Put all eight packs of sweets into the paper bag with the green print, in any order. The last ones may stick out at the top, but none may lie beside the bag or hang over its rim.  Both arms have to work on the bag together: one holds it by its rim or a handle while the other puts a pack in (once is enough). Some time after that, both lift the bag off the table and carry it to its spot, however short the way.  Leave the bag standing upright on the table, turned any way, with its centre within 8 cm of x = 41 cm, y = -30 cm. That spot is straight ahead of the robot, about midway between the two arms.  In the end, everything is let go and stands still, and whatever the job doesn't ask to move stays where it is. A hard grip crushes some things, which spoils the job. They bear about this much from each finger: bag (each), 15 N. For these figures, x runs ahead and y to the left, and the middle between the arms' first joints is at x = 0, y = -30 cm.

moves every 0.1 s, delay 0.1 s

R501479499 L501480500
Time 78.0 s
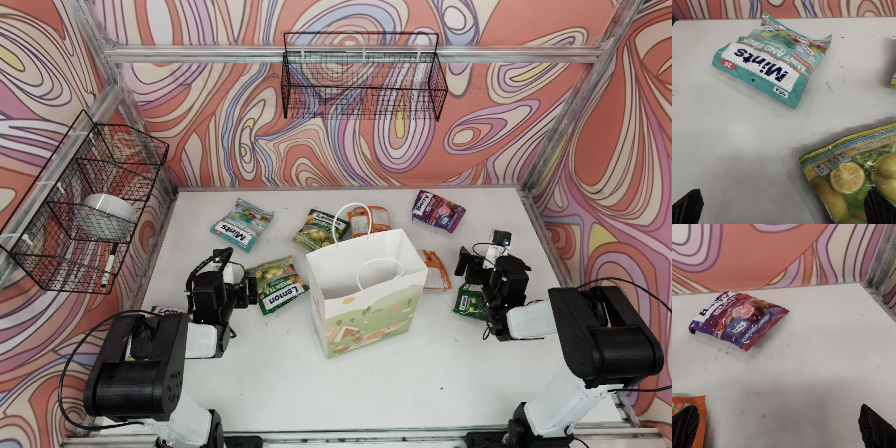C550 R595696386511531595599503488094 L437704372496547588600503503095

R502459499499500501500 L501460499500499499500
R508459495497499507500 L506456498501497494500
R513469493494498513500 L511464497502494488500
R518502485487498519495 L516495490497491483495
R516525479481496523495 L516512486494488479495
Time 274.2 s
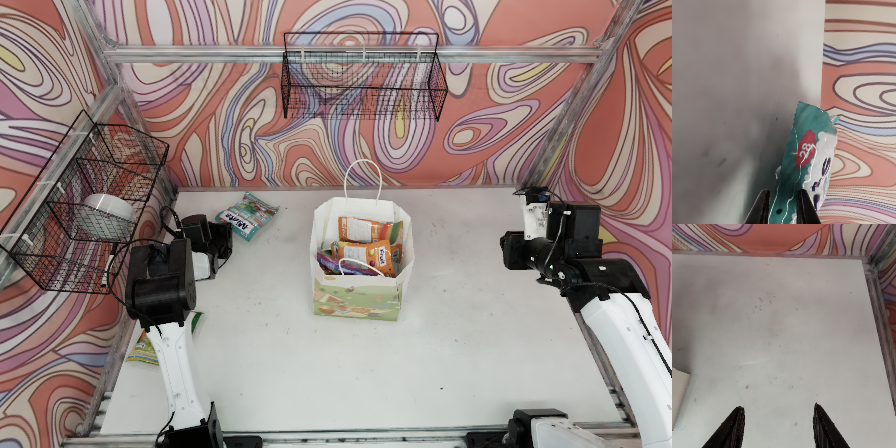C550 R592654362501565576600498500039 L424713418510547588507412547016

L503517498496499498500
L503517497496499498500
L503517498496499498500
L503517498496499498500
L503514498497499498500
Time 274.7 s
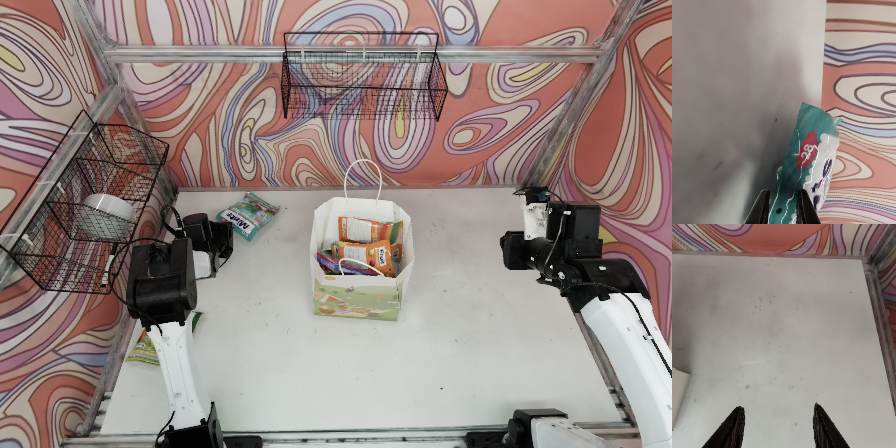C550 R592654362501565576600498500039 L425714418509548587507413548016

L502508498
L502504499
L501503499
L501503499
L501503499
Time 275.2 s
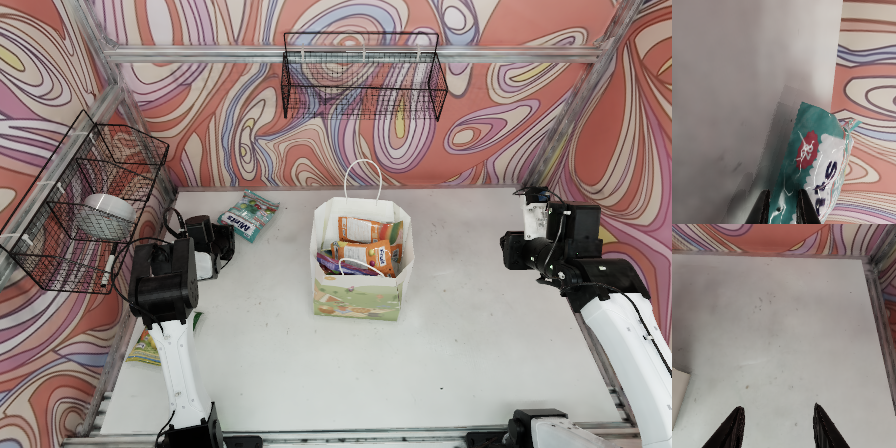C550 R592654362501565576600498500039 L425716418509550586505413550016

L501502499
hold
hold
L500500499500501500494
L500500499500501500494
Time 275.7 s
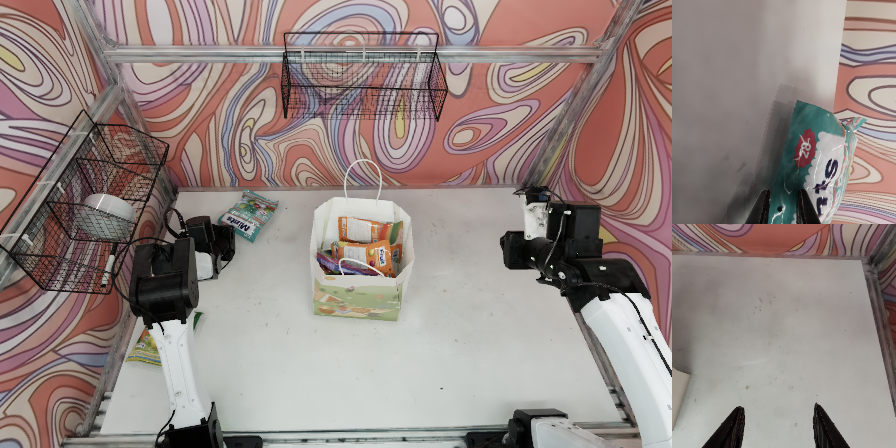C550 R592653362501565576600498500039 L425717418509550586505414550015

hold
hold
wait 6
L500500501500500500505
L501500502500500500505
L501500502500500500496
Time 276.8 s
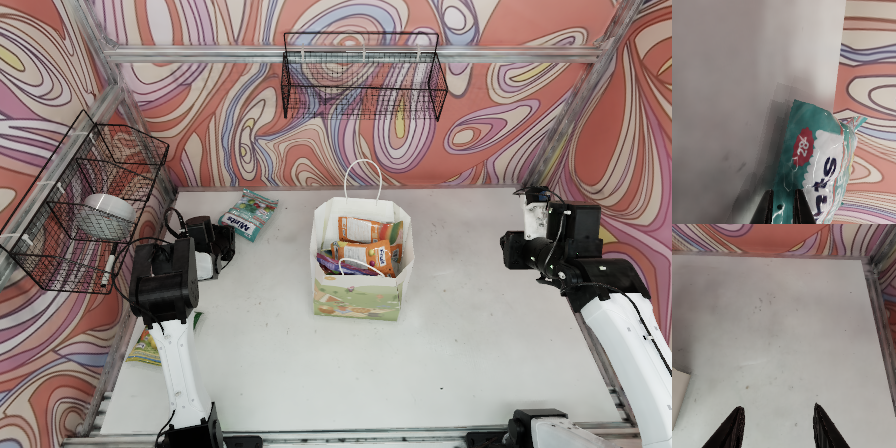C550 R592653362501565576600498500039 L425717418509550586506413550013

L500500502500500500494
hold
hold
hold
hold
hold
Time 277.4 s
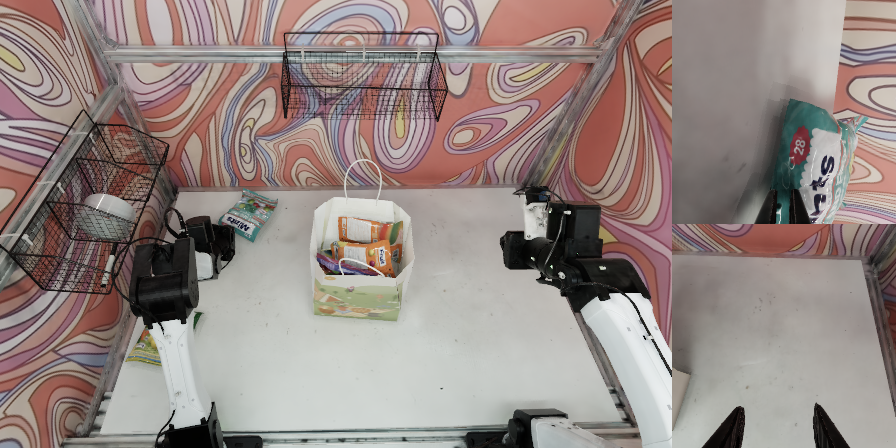C550 R592653362501565576600498500039 L425717418509550586506413550008

hold
hold
hold
hold
L500500500499500500519
L500500500499500500519
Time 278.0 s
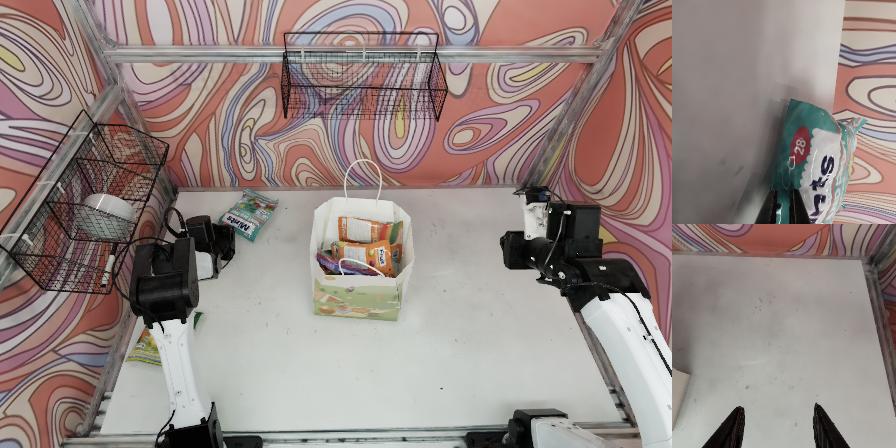C550 R592653362501565576600498500039 L425717419509550586506413550012

L500500500500500500510
hold
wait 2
L499501490
L498501482
L498496476
